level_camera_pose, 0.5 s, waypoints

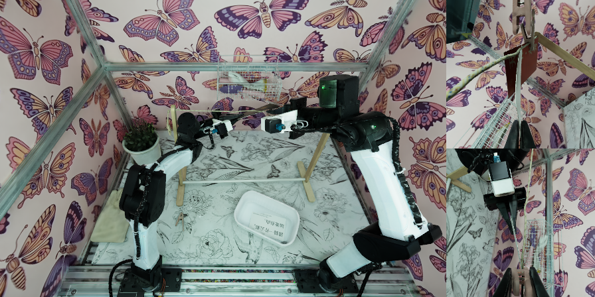R 140 393 459, -67 42 61, -8 -86 50, 17. L 61 480 558, 95 -26 18, 31 81 -50, 1. Camera 865, 0 76 65, 100 0 0
R535598365433542561492414550017 L515620390595474518531581450001

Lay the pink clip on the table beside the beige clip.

R541599362433542561492414551014 L516621391595475520532581451000
